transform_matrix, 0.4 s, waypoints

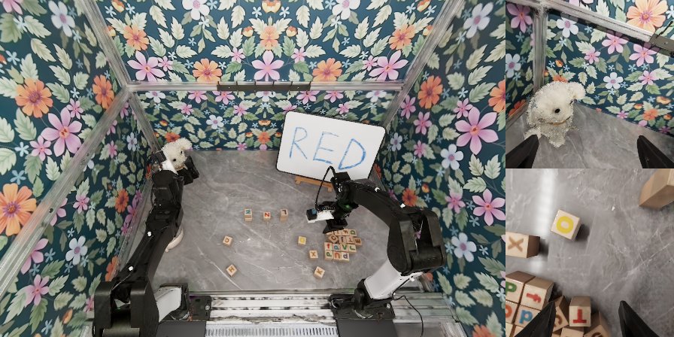R 272 -216 83, -6 33 -94, 98 18 0, 58. L 406 330 300, 98 14 -13, 17 -94 28, 93. Camera -122 63 907, 64 0 -77, -1 -100 0
right matrix: -0.165 0.984 -0.061 0.272 0.929 0.176 0.325 -0.216 0.331 -0.003 -0.944 0.083; gripper: 0.058
left matrix: 0.085 0.173 0.981 0.406 0.299 -0.944 0.140 0.330 0.951 0.281 -0.132 0.300; gripper: 0.093

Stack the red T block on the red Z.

right matrix: -0.156 0.986 -0.060 0.270 0.934 0.167 0.317 -0.220 0.323 -0.007 -0.946 0.030
left matrix: 0.084 0.173 0.981 0.406 0.299 -0.944 0.141 0.331 0.951 0.282 -0.131 0.301
